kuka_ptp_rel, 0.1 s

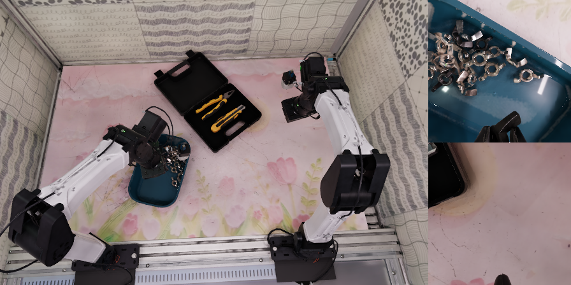R joints -1 105 92 -62 -4 -16, 403 -300 138, 24 7 -97, 25 -97 -1, 0. L joints -32 93 70 -60 6 46, 253 128 101, 3 -16 -99, -98 -21 0, 18. Camera -8 -29 924, 38 -2 -92, -5 -100 0

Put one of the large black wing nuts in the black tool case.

L: PTP_REL {A1 -1.28, A2 2.14, A3 4.14, A4 -1.61, A5 -0.11, A6 -0.45}
L: GRIP(15.1)
